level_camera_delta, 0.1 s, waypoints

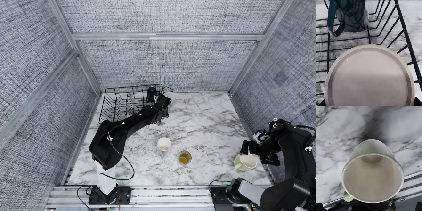R 464 647 206, -1 100 -1, 92 0 -40, 95. L -7 650 509, -2 69 72, 100 2 0, 82. Camera 795, 0 77 64, 100 0 0

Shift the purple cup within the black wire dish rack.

R500499500499501500501 L495490507504496501468
